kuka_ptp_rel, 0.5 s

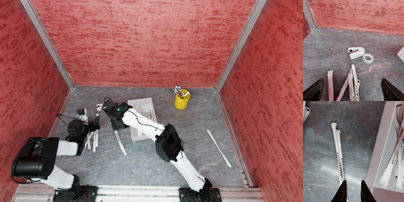R joints 54 137 131 -67 9 29, 330 113 107, 30 13 -95, 41 -91 0, 19. L joints 2 90 20 51 0 -5, 386 311 96, 94 2 -34, 4 -100 8, 89. Camera -121 -55 894, 63 0 -78, 1 -100 1

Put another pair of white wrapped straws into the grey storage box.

R: PTP_REL {A1 1.90, A2 0.38, A3 0.38, A4 -0.83, A5 -0.82, A6 0.00}
R: GRIP(20.3)
L: GRIP(89.6)
